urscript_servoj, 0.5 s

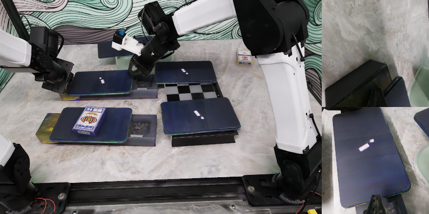R joints 38 122 90 -22 -24 -28, 378 77 86, 18 66 -73, 96 -27 -1, 0. L joints -3 92 41 1 -6 -73, 386 295 54, 65 6 -76, 73 -34 60, 0. Camera -218 -13 508, 71 -1 -70, -3 -100 -2
servoj([0.6548, 2.1313, 1.5645, -0.3791, -0.4274, -0.4923]) # right
rq_move(255) # right
servoj([-0.0606, 1.5973, 0.7213, 0.0094, -0.1079, -1.2809]) # left
rq_move(255) # left

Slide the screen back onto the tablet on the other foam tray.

servoj([-0.0698, 1.5975, 0.7261, 0.0013, -0.0895, -1.2859]) # left
